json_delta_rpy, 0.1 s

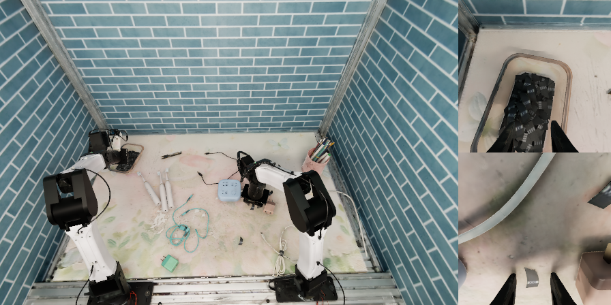R 311 -163 15, -2 -1 -100, -37 -93 2, 36. L 536 412 86, 69 1 -72, 1 -100 0, 38. Camera -133 -47 881, 65 -2 -76, -3 -100 0

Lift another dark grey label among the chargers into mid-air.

{"right": {"position": {"x": -0.9, "y": -0.5, "z": -2.8}, "rotation": {"roll": -0.3, "pitch": 0.5, "yaw": 0.1}}, "left": {"position": {"x": -17.2, "y": -24.0, "z": 5.3}, "rotation": {"roll": 0.0, "pitch": -0.6, "yaw": -5.0}}}
